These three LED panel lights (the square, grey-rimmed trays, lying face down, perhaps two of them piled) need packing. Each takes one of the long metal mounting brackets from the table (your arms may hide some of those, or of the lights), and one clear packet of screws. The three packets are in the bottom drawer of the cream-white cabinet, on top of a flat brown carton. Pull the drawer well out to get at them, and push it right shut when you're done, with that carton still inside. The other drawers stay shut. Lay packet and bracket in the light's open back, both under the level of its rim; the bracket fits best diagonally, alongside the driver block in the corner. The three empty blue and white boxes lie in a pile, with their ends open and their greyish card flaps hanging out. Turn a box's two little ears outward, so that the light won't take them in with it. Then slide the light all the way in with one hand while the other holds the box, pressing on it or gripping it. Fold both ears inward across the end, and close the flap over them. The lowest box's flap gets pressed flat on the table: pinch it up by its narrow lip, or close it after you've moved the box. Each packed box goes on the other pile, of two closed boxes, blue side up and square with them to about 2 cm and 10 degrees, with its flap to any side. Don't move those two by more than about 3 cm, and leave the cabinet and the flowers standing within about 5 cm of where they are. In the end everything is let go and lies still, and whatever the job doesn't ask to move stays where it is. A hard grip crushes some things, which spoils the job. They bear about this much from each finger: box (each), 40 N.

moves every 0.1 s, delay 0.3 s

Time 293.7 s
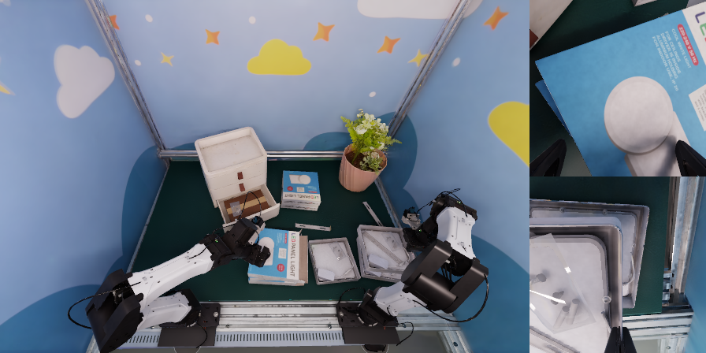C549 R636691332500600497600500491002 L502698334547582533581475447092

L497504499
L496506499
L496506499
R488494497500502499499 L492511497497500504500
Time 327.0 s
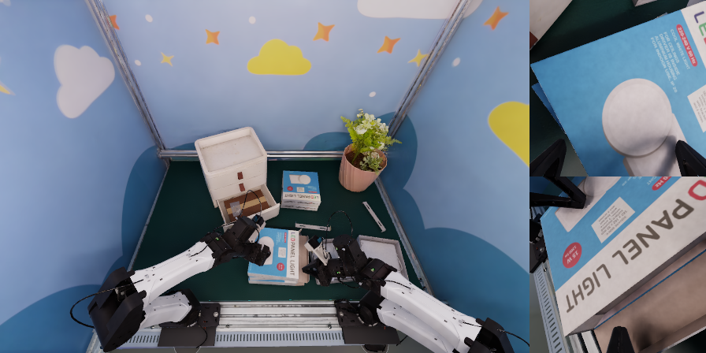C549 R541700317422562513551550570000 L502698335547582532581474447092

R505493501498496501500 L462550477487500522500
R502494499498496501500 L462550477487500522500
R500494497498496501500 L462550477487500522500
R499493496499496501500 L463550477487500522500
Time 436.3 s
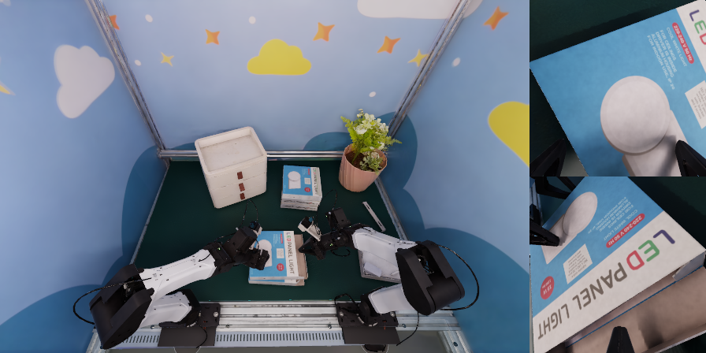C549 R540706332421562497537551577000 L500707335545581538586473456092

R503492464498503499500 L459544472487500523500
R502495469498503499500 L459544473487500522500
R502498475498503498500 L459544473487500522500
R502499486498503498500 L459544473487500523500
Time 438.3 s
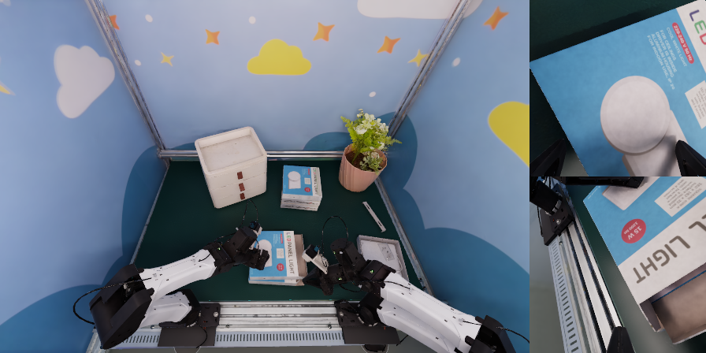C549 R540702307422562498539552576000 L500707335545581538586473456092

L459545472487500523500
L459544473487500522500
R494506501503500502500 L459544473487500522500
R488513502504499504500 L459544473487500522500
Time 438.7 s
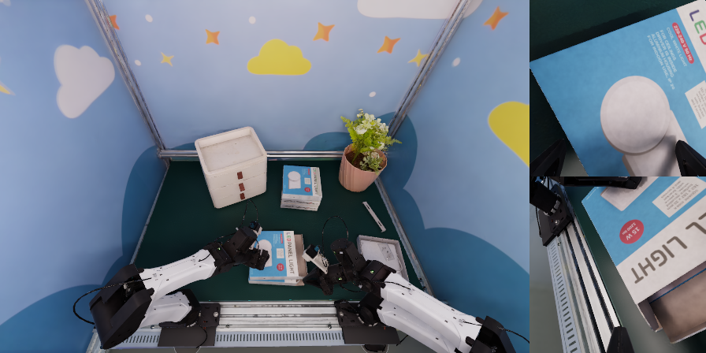C549 R540702308422562499540551576000 L500707335545581538586473456092

R490515501503499502500 L459544472487500523500
R494510504501500501500 L459544472487500523500
R495499510 L459544473487500523500
R497495513503500502500 L459545473487500523500
R497494517503499502500 L459544473487500522500
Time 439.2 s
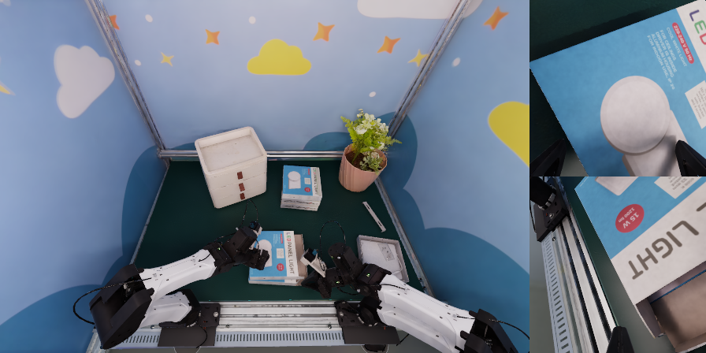C549 R539708307422563498539551576000 L500707335545581538586473456092

R496491521505497503500 L459544473487500522500
R497488521505496504500 L459544472487500522500
R499487520505496505500 L459545472487500523500
R494488516505496506500 L459545473487500523500
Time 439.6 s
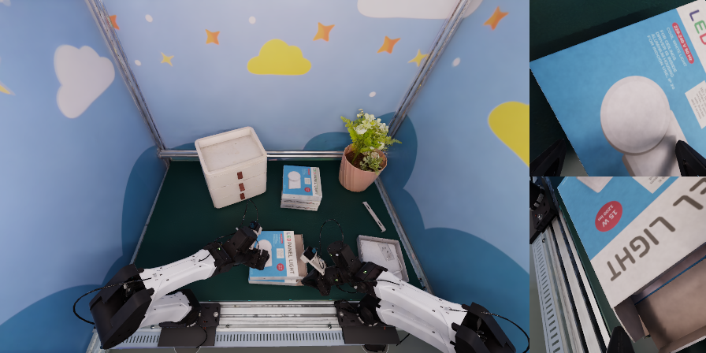C549 R540711310424565499543552574000 L500707335545581538586473456092

R488489512505495506500 L459545473487500523500
R482490506504495505500 L459544473487500522500
R477490504504496505500 L459544473487500522500
R480489504504496505500 L459544473487500522500
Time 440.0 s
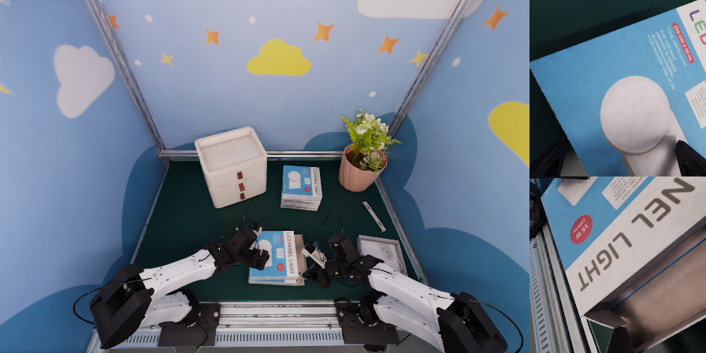C549 R541712315424565500544552573000 L500707335545581538586473456092

R487490508504499504500 L459544472487500523500
R498489516504500503500 L459544472487500523500
R504488520504499503500 L459544473487500522500
R508488521504498503500 L459544473487500522500
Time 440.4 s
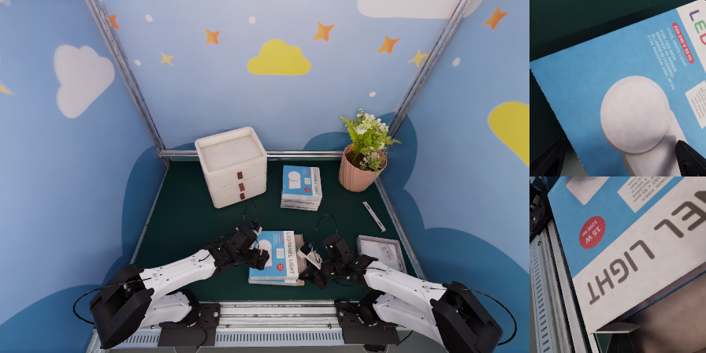C549 R538712314423564497540552575000 L500707335545581538586473456092

R504490511503496503500 L459544472487500523500
R502491504502494503500 L459544472487500523500
R502491504501495503500 L459544473487500523500
R502490506501496503500 L459544473487500522500
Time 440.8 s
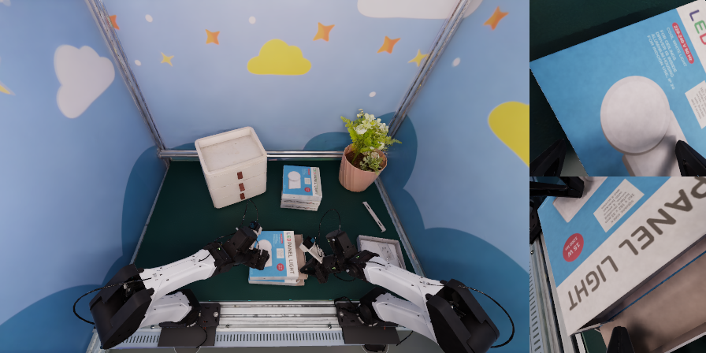C549 R541711320423564502544550575000 L500707335545581538586473456092

R502490507501496503500 L459544473487500522500
R501491506501496503500 L459544472487500523500
R502491506500496503500 L459544472487500523500
R501490506500496503500 L459544473487500523500
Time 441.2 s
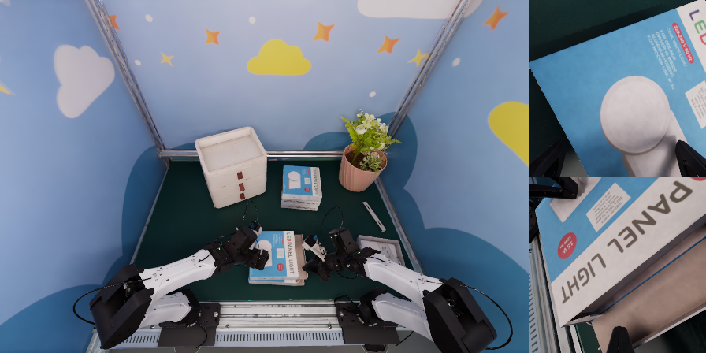C549 R543710321423564501543550575000 L500707335545581538586473456092

R499490504501496503500 L459544473487500523500
R497491501501496503500 L459544473487500522500
R496492500501496504500 L459544473487500522500
R496492500500497504500 L459544472487500523500
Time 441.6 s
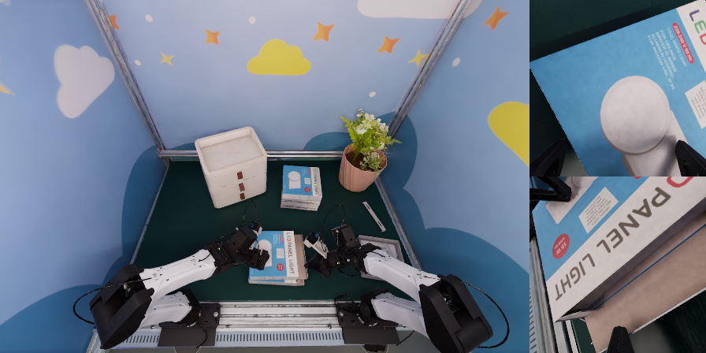C549 R544710323424564501543550575000 L500707335545581538586473456092

R496492501500497504500 L459544472487500522500
R496492501500497503500 L459544473487500522500
R497493501500498503500 L459545473487500523500
R498495501 L459545472487500523500
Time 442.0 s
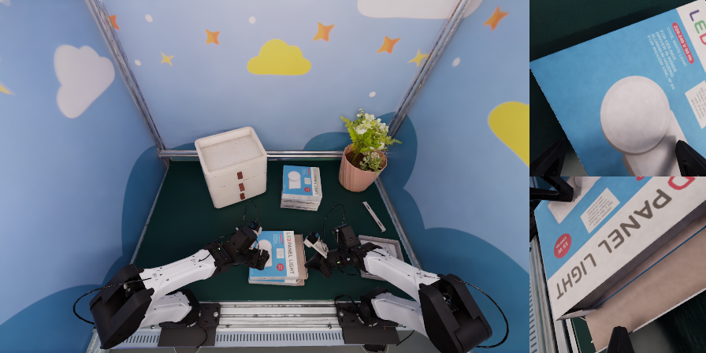C549 R544710323423564500541551576000 L500707335545581538586473456092

R499498499 L459544472487500522500
L459544473487500522500
L459544473487500523500
L459545472487500523500
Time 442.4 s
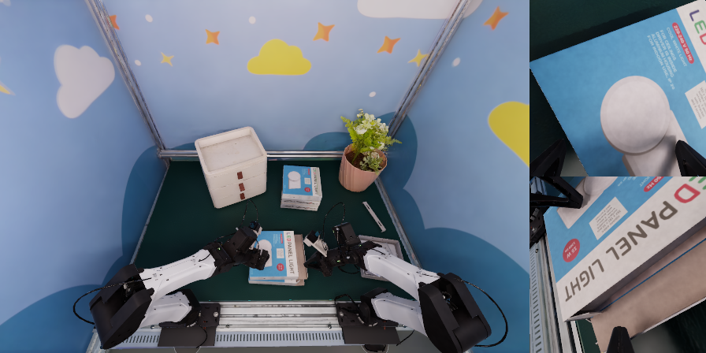C549 R544708323421562498539552576000 L500707335545581538586473456092

L459544473487500522500
R498500507505503499500 L463540475488500521500
R496499513510506499500 L466535478489500519500
R495499519515509499500 L470531480490500517500
R495501521516510498500 L474527483491500515500
R496504521519513497500 L481520488493499512500
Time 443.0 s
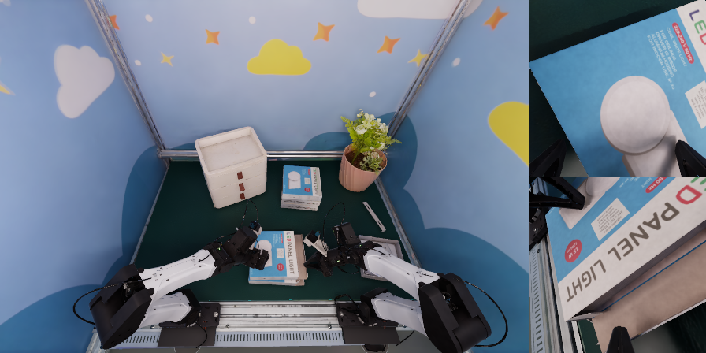C549 R543707324421561501539550577000 L500707335545581538586473456092

R495505522522514497500 L488511493496499508500
R494508513521512497500 L495502498498499504500
R493509508519510497500 L502495503501499500500
R496505509514509498500 L502491503
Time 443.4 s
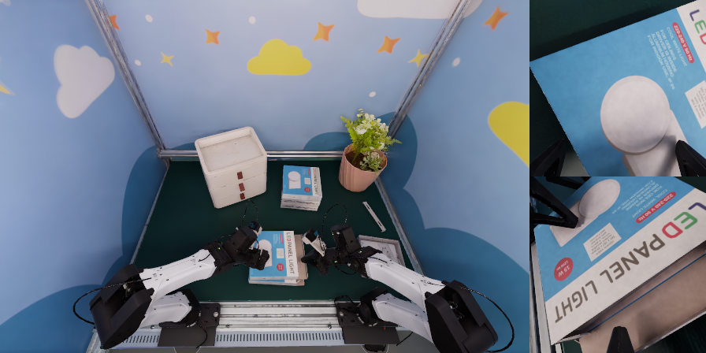C549 R540708327422561515544536582000 L500707335544581538586474456092

R500501511509509500500 L502488502
R502497514507508501500 L499489502503496500500
R502498509505506501500 L496493500504493500500
R503500506504505500500 L494497499506489499500
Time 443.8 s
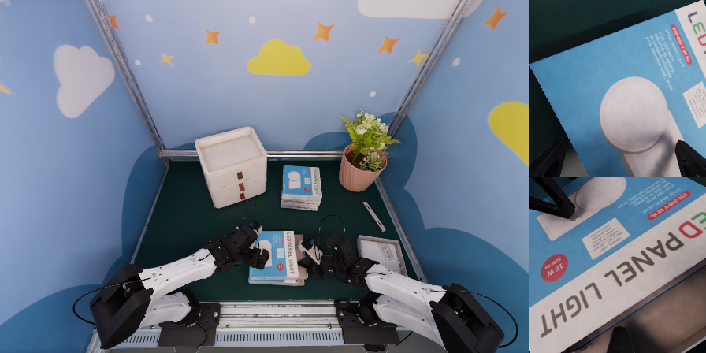C549 R538710327425560526548524585000 L501704336545580539586473456092

R503501505503505500500 L492500498508486498500
R502501503502503500500 L490503498509483497500
R501501502 L490502500511482496500
L493502494513482494500
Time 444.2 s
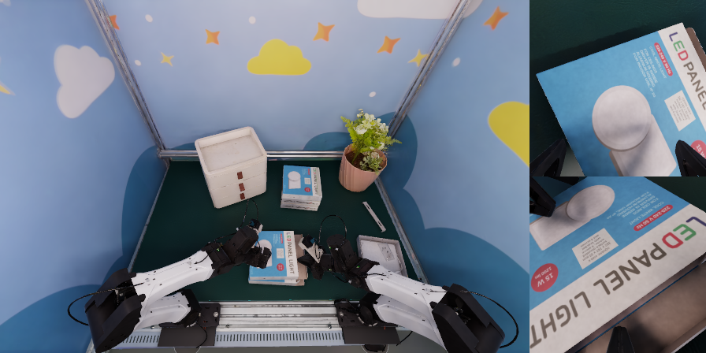C549 R539710329426560530551521583000 L502702334545576547587473460092

L496503487515483493500
R499497506506503501500 L496507489511488495500
R498494512511506501500 L494509498507491498500
R496491519516509501500 L494511505503494500500
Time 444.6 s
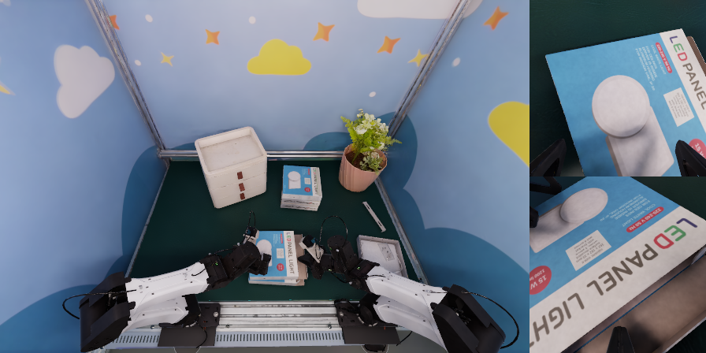C549 R539710330426559532552520583000 L502703328544568558589472464092

R496487525519512502500 L496514502501498502500
R493491520519511501500 L499514500500499503500
R491496514518509501500 L503511500500499503500
R489496505512504502500 L510502499500501499500
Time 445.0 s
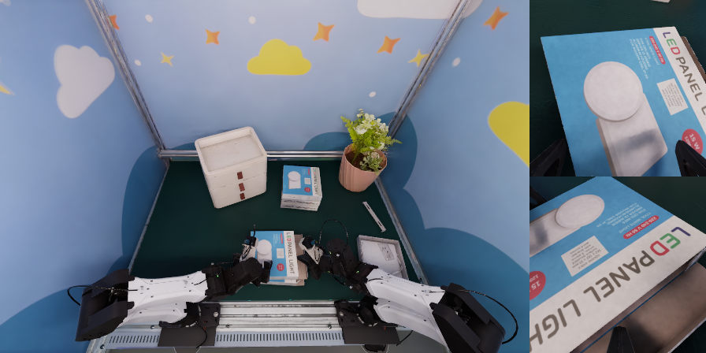C549 R537709332427554542556511582000 L503704327544565562590471467092

R488492502506500504500 L515494498500502496500
R489487502504498505500 L517489498500503494500
R482478500504494508500 L527480496500505489500
R475470498505491512500 L538471493500508483500
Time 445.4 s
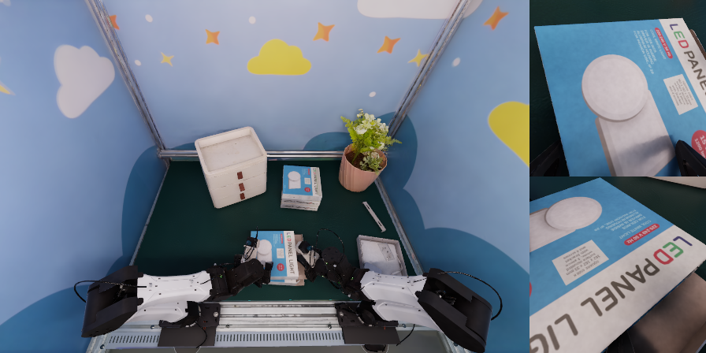C549 R536712332431552551560501580000 L503707327542566562590472467092

R475470498505491512500 L537471494501508483500
R476471498505491512500 L536471494501508484500
R476470498505491511500 L536471494501508484500
R476470498505491511500 L536471494501508484500
